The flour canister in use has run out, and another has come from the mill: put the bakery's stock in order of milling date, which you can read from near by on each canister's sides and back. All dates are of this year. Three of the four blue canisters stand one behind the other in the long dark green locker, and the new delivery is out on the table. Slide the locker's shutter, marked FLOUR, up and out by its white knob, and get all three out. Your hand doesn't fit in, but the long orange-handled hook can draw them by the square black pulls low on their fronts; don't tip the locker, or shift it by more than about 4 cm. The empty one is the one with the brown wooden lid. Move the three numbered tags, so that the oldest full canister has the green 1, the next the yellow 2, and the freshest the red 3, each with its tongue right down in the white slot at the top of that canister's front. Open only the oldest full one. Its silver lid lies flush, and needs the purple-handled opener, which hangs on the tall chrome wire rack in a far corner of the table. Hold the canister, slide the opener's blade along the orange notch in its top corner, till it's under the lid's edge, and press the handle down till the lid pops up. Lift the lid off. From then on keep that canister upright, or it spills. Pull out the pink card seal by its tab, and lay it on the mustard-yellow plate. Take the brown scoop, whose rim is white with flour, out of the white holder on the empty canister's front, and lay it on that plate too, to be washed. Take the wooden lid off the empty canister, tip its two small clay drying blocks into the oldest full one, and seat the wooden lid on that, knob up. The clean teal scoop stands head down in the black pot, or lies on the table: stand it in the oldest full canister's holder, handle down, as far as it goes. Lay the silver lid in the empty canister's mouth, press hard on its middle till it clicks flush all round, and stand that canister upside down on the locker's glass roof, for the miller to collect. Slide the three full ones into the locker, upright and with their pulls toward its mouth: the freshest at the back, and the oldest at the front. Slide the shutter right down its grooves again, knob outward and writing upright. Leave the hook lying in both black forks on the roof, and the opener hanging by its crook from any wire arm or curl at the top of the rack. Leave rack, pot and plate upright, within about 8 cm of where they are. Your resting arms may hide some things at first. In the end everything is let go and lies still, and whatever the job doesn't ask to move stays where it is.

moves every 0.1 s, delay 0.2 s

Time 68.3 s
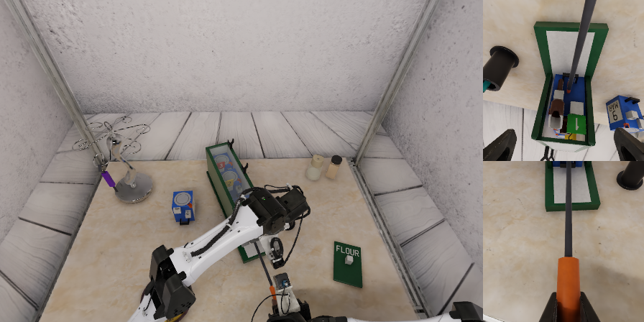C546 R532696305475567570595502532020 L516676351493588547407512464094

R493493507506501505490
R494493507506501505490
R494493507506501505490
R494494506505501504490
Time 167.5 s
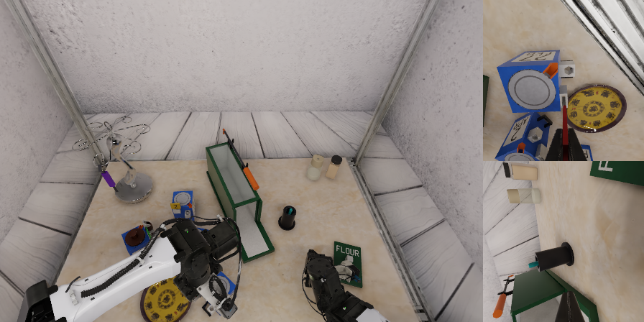C546 R558697340509544590495590457000 L479680309501600504431503428003

hold
L498495502500499500498
L494489504499498501498
L485488523499489501498
L476491539499480501498
L465496557499471502498
L461498566498466502498
L465499560498468502498
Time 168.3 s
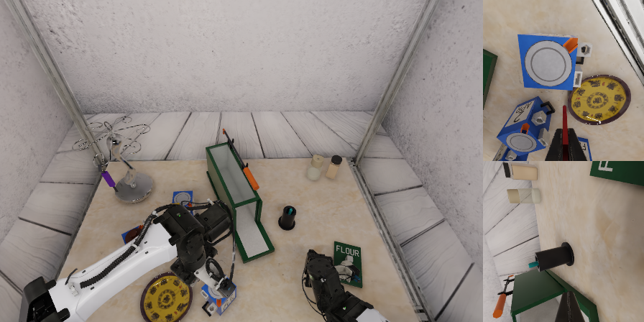C546 R558697340509544590495590457000 L473677321502600505445505417003

L469500549498471502498
L482506529499482501498
L492511518501489500498
L497513505500495501498
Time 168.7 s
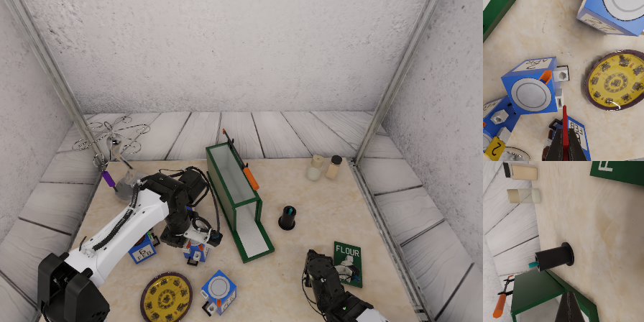C546 R558697340509544590495590457000 L462677340500600505474505404003

L498514499499497501498
L496513496498498502498
L496509496498498502498
L497506497
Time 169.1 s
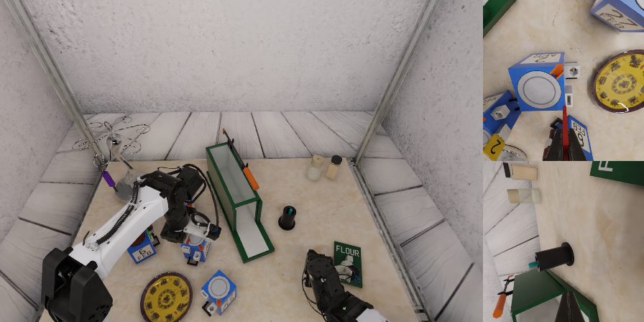C546 R558697340509544590495590457000 L462680342501600505476505403003

L497505497
L497505497
L496505497498498502498
L497504497
L497503498
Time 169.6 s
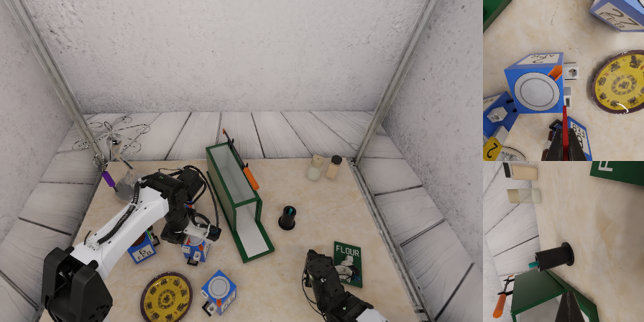C546 R558697340509544590495590457000 L462680341500600505476505403003

L498502498
L498502499
L498501500
hold
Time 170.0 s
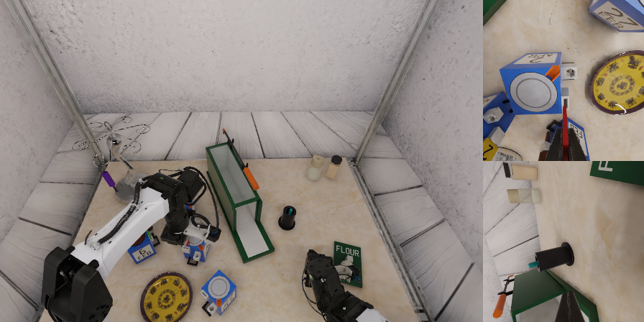C546 R558697340509544590495590457000 L461681341500600504477504403003

hold
hold
hold
hold
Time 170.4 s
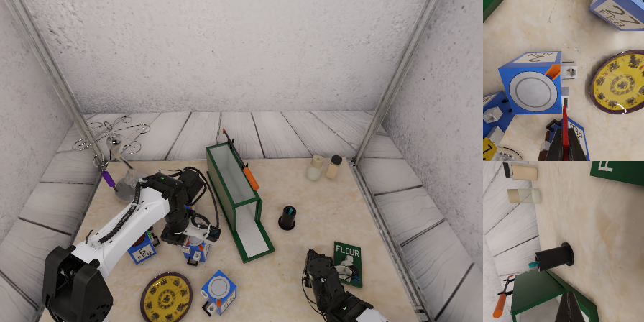C546 R558697340509544590495590457000 L461681341499600504477503403003

L499502499
L499505498499500501498
L499507498498500501498
L500507499498500501498
L500507500
L500507500498500501498
L501506502
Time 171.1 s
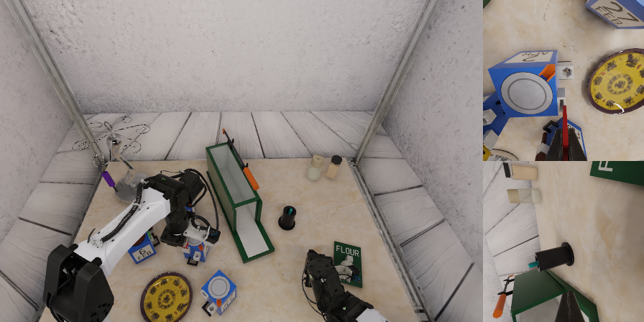C546 R558697340509544590495590457000 L460683340498600501477500403003

L502505503
L502503505
L503503506
L503503507500500500498
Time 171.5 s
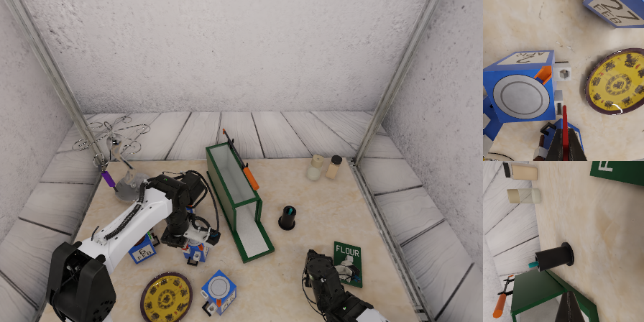C546 R558697340509544590495590457000 L460685340496600499477498403003

L503502507
L503502506
L503500506501500499498
L503499505
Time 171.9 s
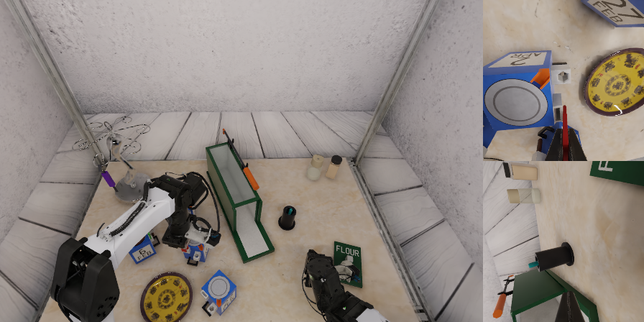C546 R558697340509544590495590457000 L460687340495600496478495403003

L503499506
L504497505
L504496505503500498498
L504496505503500498498
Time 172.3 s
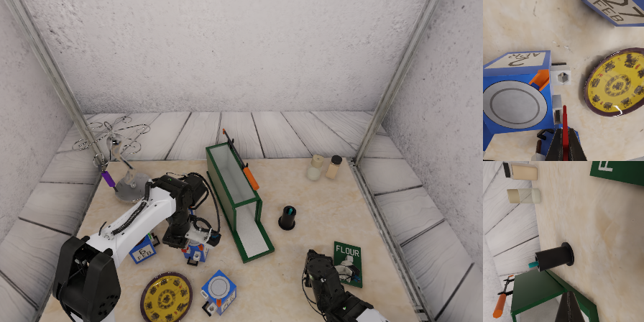C546 R558697340509544590495590457000 L460688340495600495478494403003

L504496505503500498498
L504496505503500498498
L504496505503500498498
L504496505503500498498
L503497505
L503498504
L503498503
L502498502
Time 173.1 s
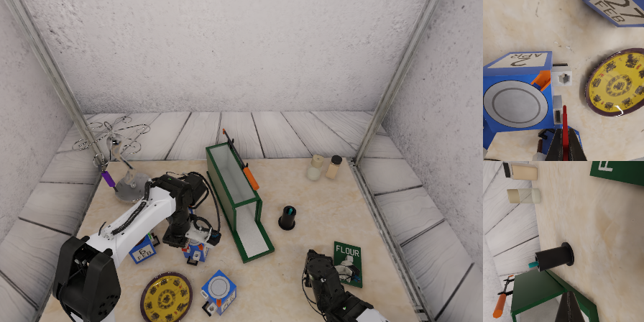C546 R558697340509544590495590457000 L460687340495600496478495403003

L502498502
L502498502
L501498501
hold
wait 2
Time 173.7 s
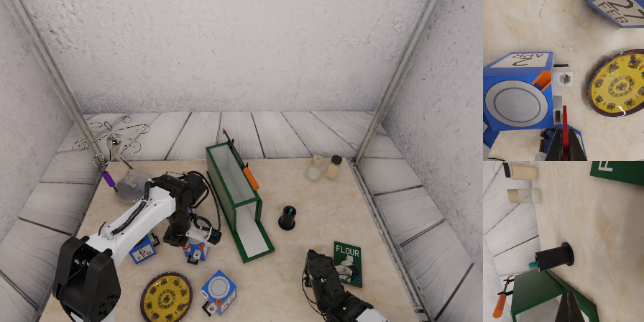C546 R558697340509544590495590457000 L461687341496600497478496403003

L500499498502500499498
L500499497503500498498
L500499496505499497498
L500501494506498497498
L498500491503499498498
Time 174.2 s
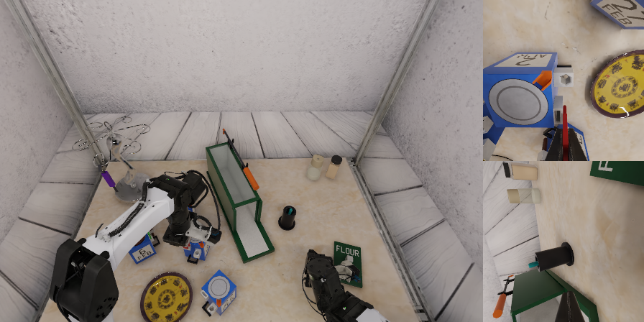C546 R558697340509544590495590457000 L461686342498600502478502402003

L497497490500499500498
L496495491
L495495489495500503498
L496495492495500503498
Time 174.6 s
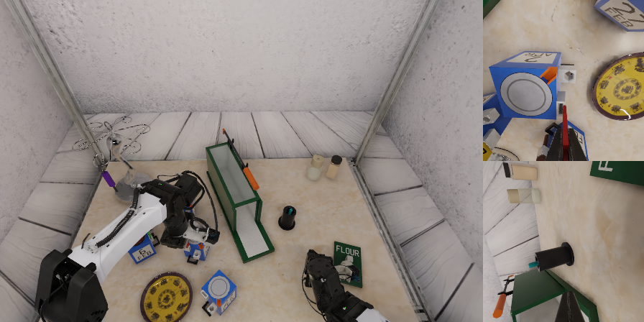C546 R558697340509544590495590457000 L461684341501600508480508402003

L497495495495501503498
L497500496495501503498
L496505494494501503498
L496509492493501504498
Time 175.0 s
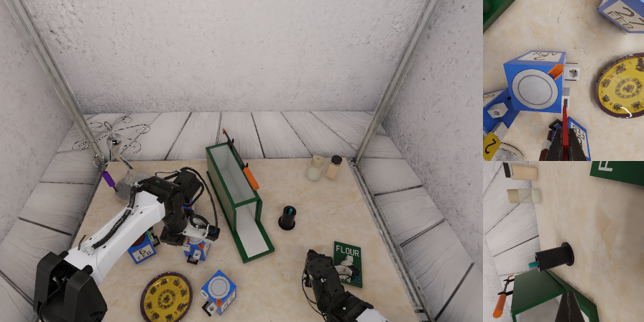C546 R558697340509544590495590457000 L461680343502599510480511403003

L496509492493501504498
L497509492493501504498
L497509492493501504498
L496510492493501504498
L496511491492501504498
L496509492493501504498
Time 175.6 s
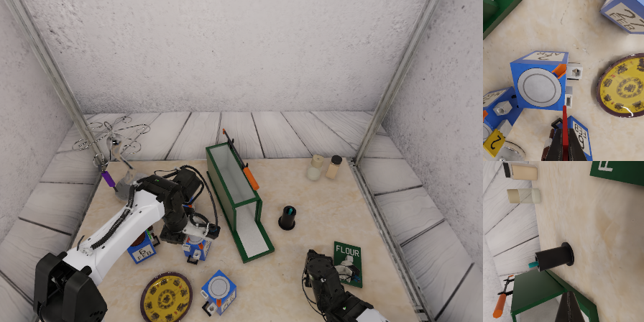C546 R558697340509544590495590457000 L461680343502599510480510403003

L498506494496501502498
L499501497
hold
hold
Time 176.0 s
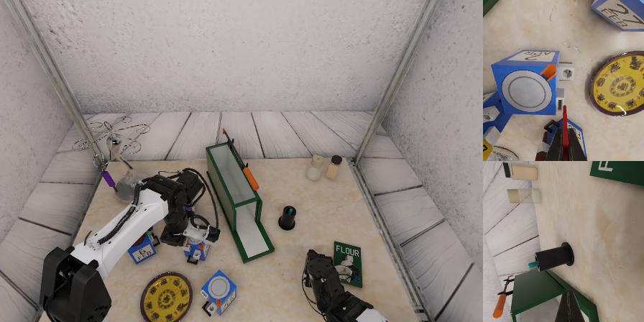C546 R558697340509544590495590457000 L461682341499600504480504402003

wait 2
L500500501500502500498
L500502503500504500498
L501503504499504501498
L501503505499503501498
L501503505
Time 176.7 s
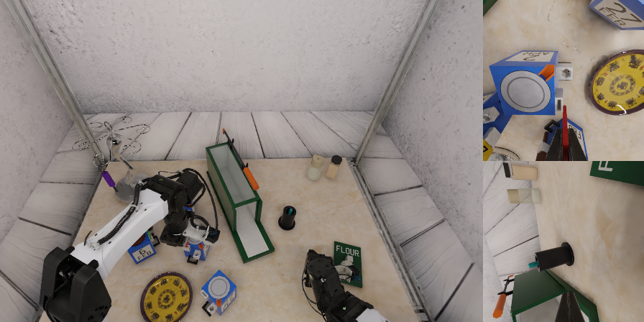C546 R558697340509544590495590457000 L460682341499600504477504403003

L500503503
L500503502
L500502502
L500502502
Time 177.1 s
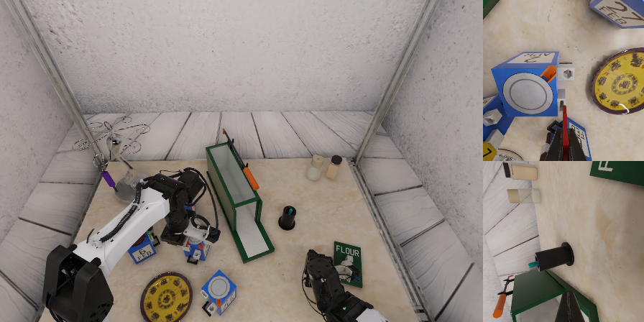C546 R558697340509544590495590457000 L461682342499600504476503403003

L500502502
L499502501
hold
hold
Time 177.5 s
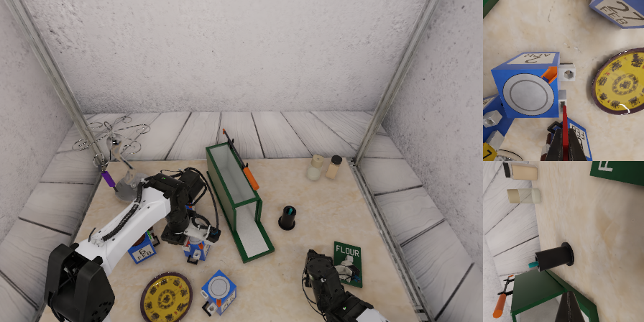C546 R558697340509544590495590457000 L461683342499600503475503403003

hold
L499502502
L498503503
L498505503499499501498
L498506504
L499506504499499501498
L500505504
L500505504499500501498
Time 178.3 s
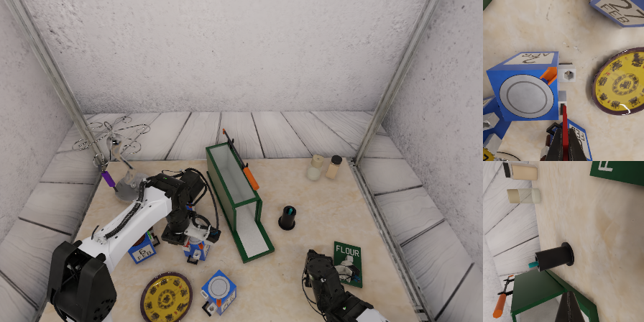C546 R558697340509544590495590457000 L461684342498600501476501403003

L500505503
L499505502
L499504501499500501498
L499503501
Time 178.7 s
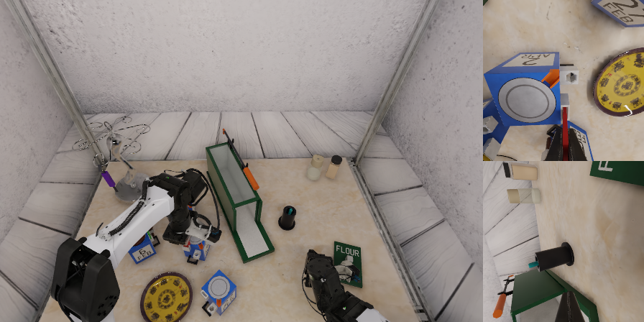C546 R558697340509544590495590457000 L461686343497600500476499403003

L499503501
L499502501
hold
hold
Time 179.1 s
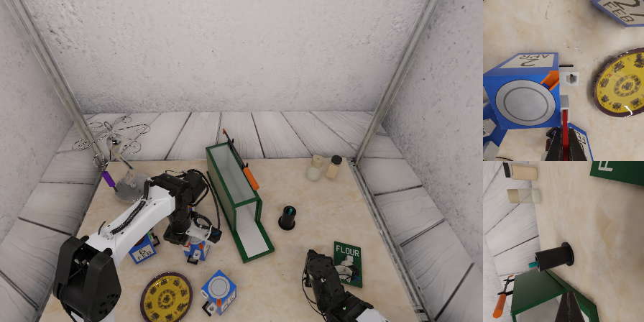C546 R558697340509544590495590457000 L461687343497600499475498403003

L500504502503500499498
L501507503505500497498
L502509504506500497498
L502506504508501496498
L501500502507501496498
L500500499504500498498
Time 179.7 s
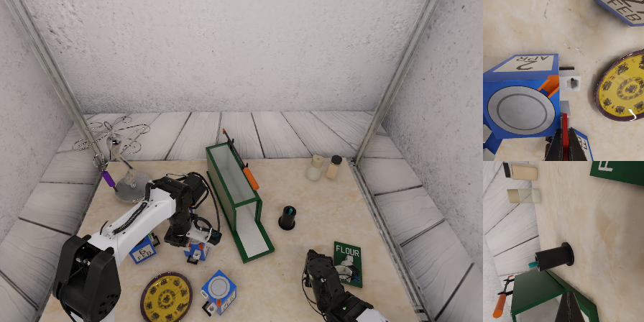C546 R558697340509544590495590457000 L461690343498600500475500403003

hold
L500500499
L500500499502500499524
L500500499502500499524
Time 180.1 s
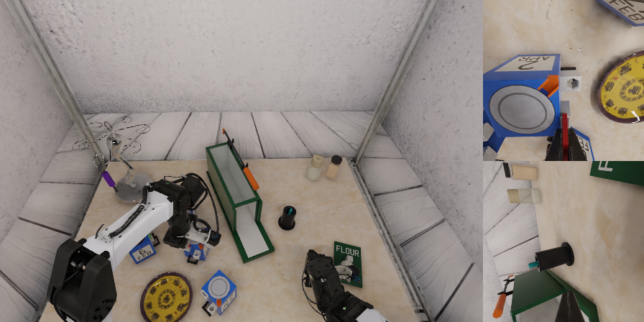C546 R558697340509544590495590457000 L461690343499600502475502403003

L500496499502500499517
L499492497
L497481493499500500500
L495470490498500501500
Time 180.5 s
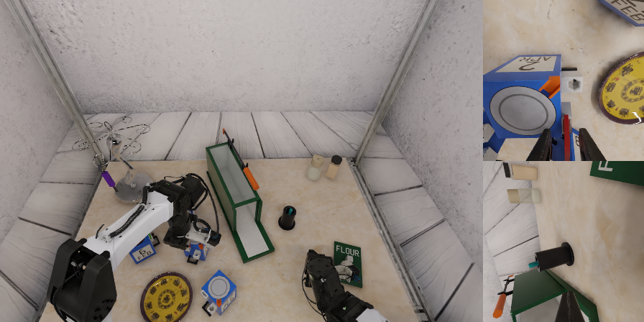C546 R558697340509544590495590457000 L461690343499600503475503403026

L493464492498493501500
L491465493499485501500
L485478498500466500500
L482487503501449499500
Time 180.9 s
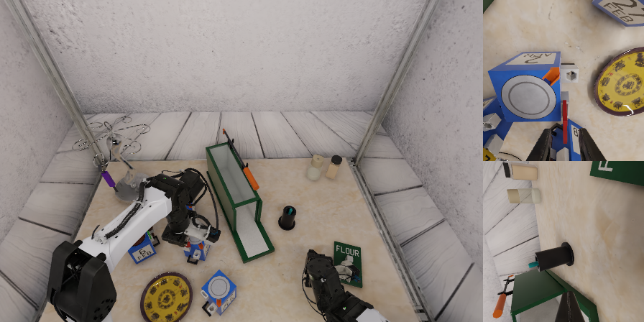C546 R558697340509544590495590457000 L460682343499600503478502402026

L479492506502439498519
L478493506502436498519
L479493505502437498511
L479494504502438499500
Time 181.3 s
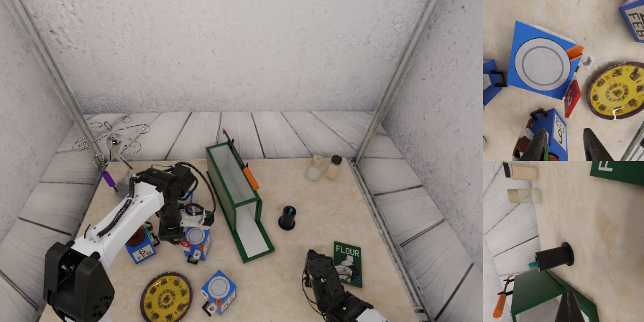C546 R558697340509544590495590457000 L454681345497600501527502404044

L480495503502438499500
L480495504502438499500
L479496504502438499500
L478496504502438499500
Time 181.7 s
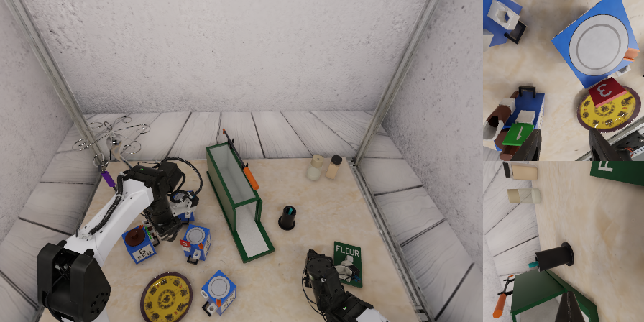C546 R558697340509544590495590457000 L447681347497600500576502435045

L478496504502438499500
L478496504502438499500
L479496505502438499500
L479496505502439499500
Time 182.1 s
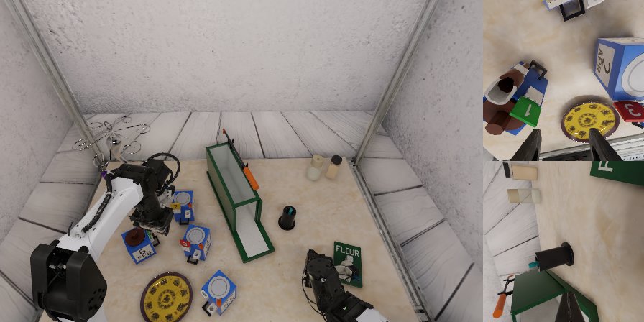C546 R558697340509544590495590457000 L440681349497600498599502489045

L481496505502442499500
L483497506502445499500
L489497505502465499500
L493497505502483499500
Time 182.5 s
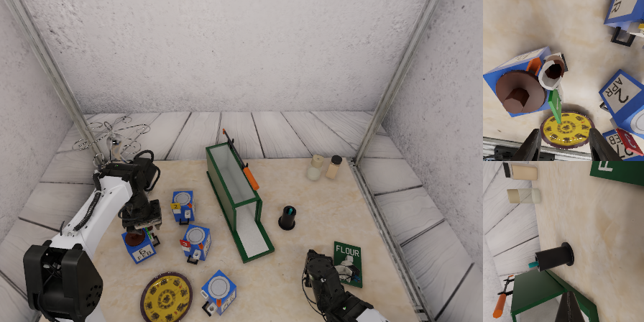C546 R558697340509544590495590457000 L433681350499600497590502543045

L497496504502494499500
L499496504502498499500
L500497504
L501496504
